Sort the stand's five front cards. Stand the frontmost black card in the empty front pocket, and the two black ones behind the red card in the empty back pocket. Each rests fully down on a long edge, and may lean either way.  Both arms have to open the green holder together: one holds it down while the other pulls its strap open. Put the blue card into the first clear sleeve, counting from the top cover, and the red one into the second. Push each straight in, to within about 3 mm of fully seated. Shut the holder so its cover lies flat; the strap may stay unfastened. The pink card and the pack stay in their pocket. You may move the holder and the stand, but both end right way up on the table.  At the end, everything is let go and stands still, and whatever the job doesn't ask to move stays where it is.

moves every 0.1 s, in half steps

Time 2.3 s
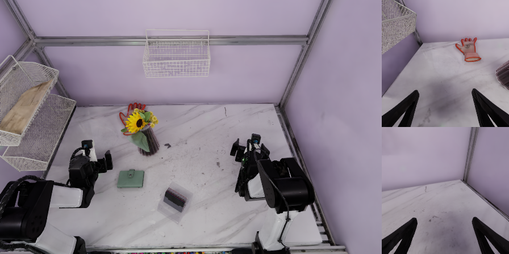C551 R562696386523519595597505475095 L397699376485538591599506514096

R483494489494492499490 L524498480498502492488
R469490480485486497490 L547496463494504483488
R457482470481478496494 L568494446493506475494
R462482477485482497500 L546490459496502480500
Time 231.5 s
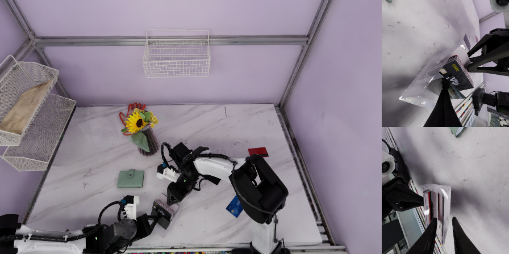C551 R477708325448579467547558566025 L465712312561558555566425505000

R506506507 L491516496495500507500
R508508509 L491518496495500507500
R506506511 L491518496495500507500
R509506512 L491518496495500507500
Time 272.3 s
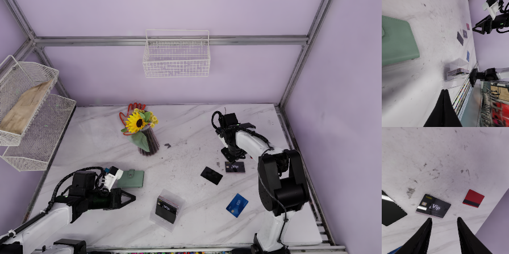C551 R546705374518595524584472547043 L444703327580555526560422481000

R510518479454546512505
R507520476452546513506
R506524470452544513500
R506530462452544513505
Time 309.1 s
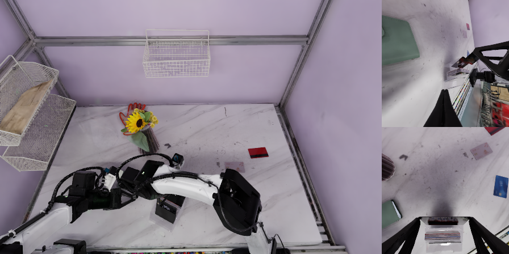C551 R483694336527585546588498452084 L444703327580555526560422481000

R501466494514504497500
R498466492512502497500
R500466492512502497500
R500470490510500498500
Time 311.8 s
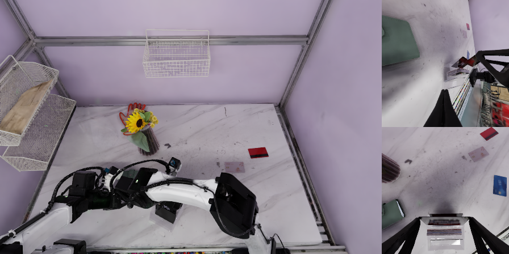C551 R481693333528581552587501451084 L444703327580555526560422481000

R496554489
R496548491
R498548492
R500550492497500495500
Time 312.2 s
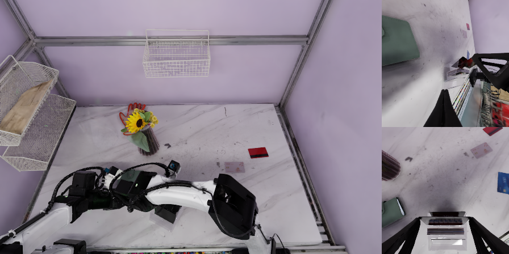C551 R480695332526581553587503452084 L444703327580555526560422481000

R502552491496500493500
R502554491496500491500
R502554491496500491500
R504552491496500491500
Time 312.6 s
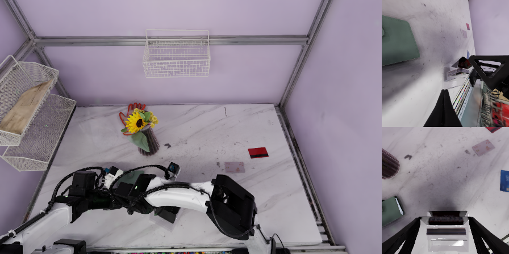C551 R479698332526581553588503452084 L444703327580555526560422481000

R504550491496500491500
R505548493496502491500
R505546493494502491500
R505546495494500491500
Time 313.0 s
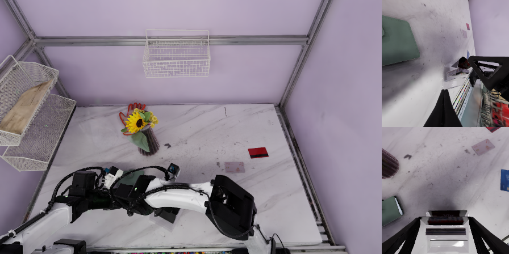C551 R479698331526580553587504452084 L444703327580555526560422481000

R505546495494500491500
R505546495494500491500
R505546495494500491500
R505546495494500491500
R505534493495500495500
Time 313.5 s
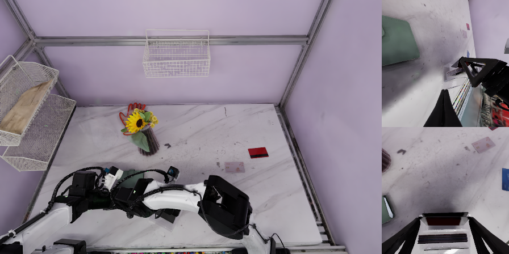C551 R480704331530580552587499451084 L444703327580555526560422481000

R501506496
R497492497
R497492497
R497492497
R497492497
R499492496
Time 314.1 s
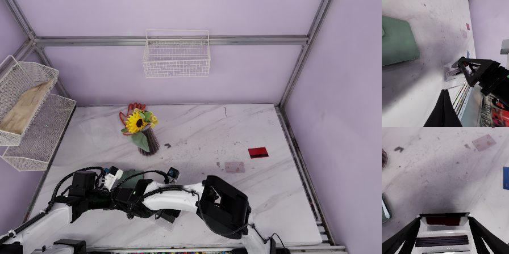C551 R480705331530580552587499451084 L444703327580555526560422481000

R500492498
R502492500
R502492502
R503492503
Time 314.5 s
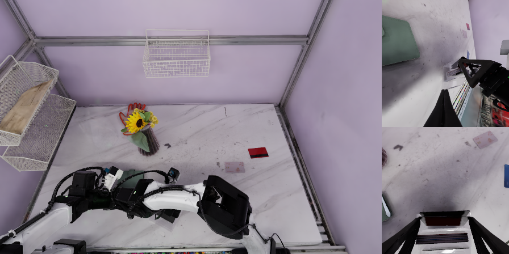C551 R480705330529581551587500451084 L444703327580555526560422481000

R503492503
R503494503
R503496503
R503496503
R503496503
R503494503
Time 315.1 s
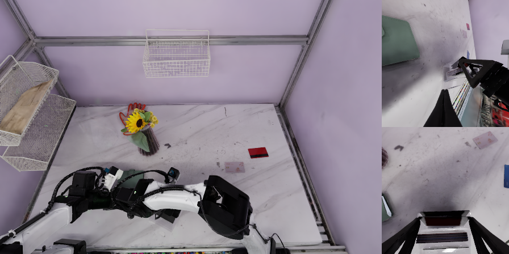C551 R480704330529581551587500451084 L444703327580555526560422481000

R503492503
R501492504502500498514
R500492502
R498494502
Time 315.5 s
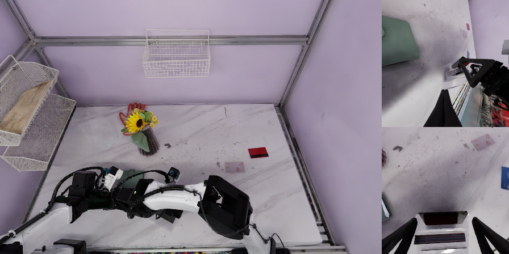C551 R481704330530581551587498451095 L444703327580555526560422481000

R495494503502500502492
R495494503502500502492
R495494503500500502495
R495494503
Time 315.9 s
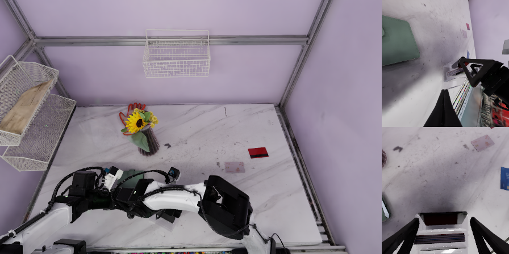C551 R481704330530581551587498451088 L444703327580555526560422481000

R495496503
R497498503
R498500502500500502508
R498500500500500500508
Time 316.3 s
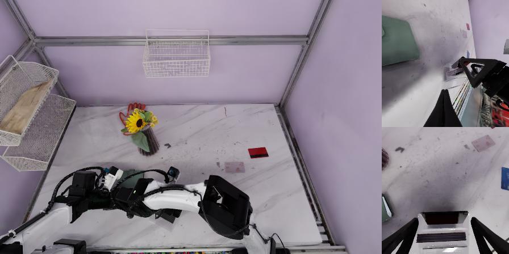C551 R480703330530581551588499452093 L444703327580555526560422481000

R498500500500502500505
hold
hold
R504506499
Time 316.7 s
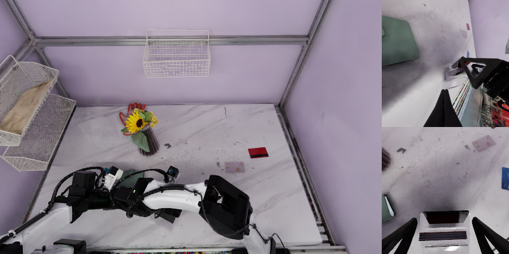C551 R480703331529581551588499452095 L444703327580555526560422481000

R504484501
R504462501
R519456512492498502500
R537458521485494505500
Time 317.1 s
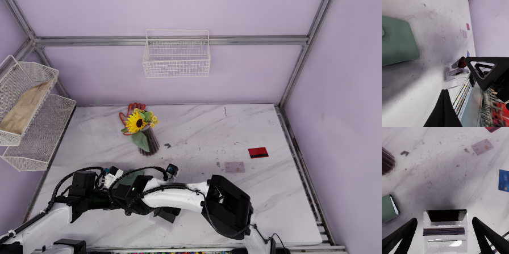C551 R480698331528581551588500452095 L444703327580555526560422481000

R562476532475488506500
R576496539465484508500
R558516530467482507500
R547526527463478510500
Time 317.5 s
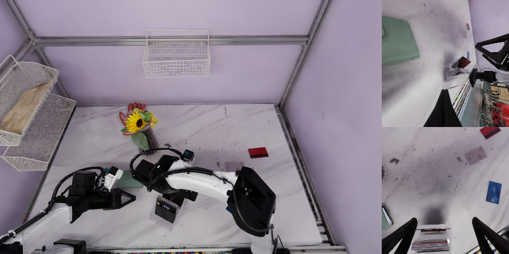C551 R493694339526587542589496454095 L444703327580555526560422481000

R543528528462476512500
R536524523464476514500
R543518530465478516500
R543518530463474516500
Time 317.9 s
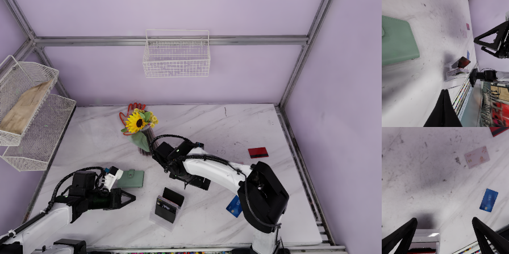C551 R503696345520594528592492461095 L444703327580555526560422481000

R536518523467476515500
R542520526465476516500
R542518526463472518500
R535516521467474517500
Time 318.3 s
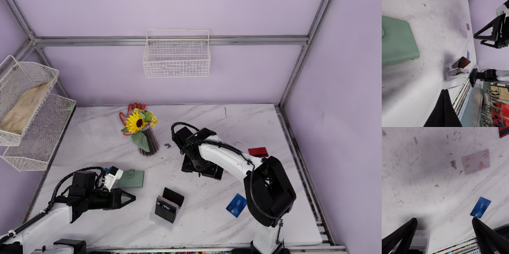C551 R513697350514598514595491469095 L444703327580555526560422481000

R541520530467476517500
R540530532465474516500
R537536529464476514500
R546538531464478514500
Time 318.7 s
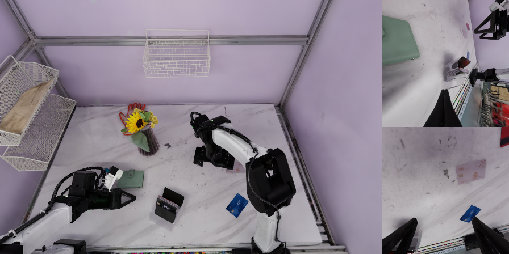C551 R522699357509600501597492477095 L444703327580555526560422481000

R548538531465478516500
R546536531467478517500
R550538532467480517500
R551540530465478518500
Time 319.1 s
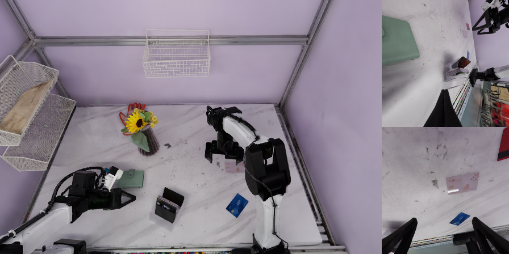C551 R533703364505599488599493484095 L444703327580555526560422481000

R547538529467480517500
R548540524465480516500
R542540515465480516500
R535538511467482515500
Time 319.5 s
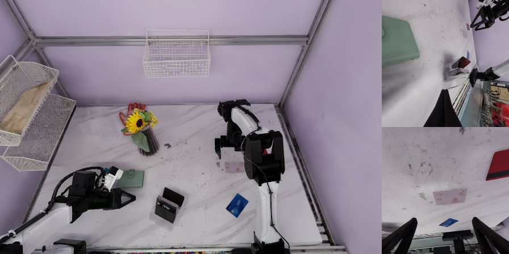C551 R543707371504597477600495493095 L444703327580555526560422481000

R522532499470486515500
R510534492476492513500
R501536487482496512500
R498540490486498511500
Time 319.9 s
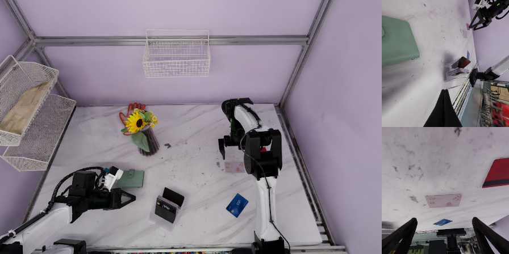C551 R546709372503595470600496498095 L444703327580555526560422481000

R497542495490500510500
R497544497490502510500
R495540497492502510500
R495544495492502510500
